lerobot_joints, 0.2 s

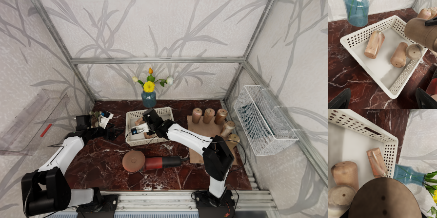R joints 46 105 84 -21 10 -71, 379 48 194, 63 42 -65, 64 20 75, 60. L joints 7 80 53 -23 44 22, 354 229 184, 53 -64 -55, -62 -74 26, 95. Camera -91 -45 878, 64 -1 -76, -4 -100 -1
{"right_j1.pos": 46.1, "right_j2.pos": 105.0, "right_j3.pos": 83.9, "right_j4.pos": -20.8, "right_j5.pos": 9.6, "right_j6.pos": -71.2, "right_grip.pos": 64, "left_j1.pos": 7.4, "left_j2.pos": 80.1, "left_j3.pos": 52.9, "left_j4.pos": -23.4, "left_j5.pos": 44.3, "left_j6.pos": 21.7, "left_grip.pos": 100}

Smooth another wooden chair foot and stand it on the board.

{"right_j1.pos": 44.2, "right_j2.pos": 94.0, "right_j3.pos": 71.0, "right_j4.pos": -3.6, "right_j5.pos": 1.5, "right_j6.pos": -81.1, "right_grip.pos": 21, "left_j1.pos": 2.4, "left_j2.pos": 86.2, "left_j3.pos": 67.1, "left_j4.pos": -40.2, "left_j5.pos": 43.6, "left_j6.pos": 11.0, "left_grip.pos": 100}
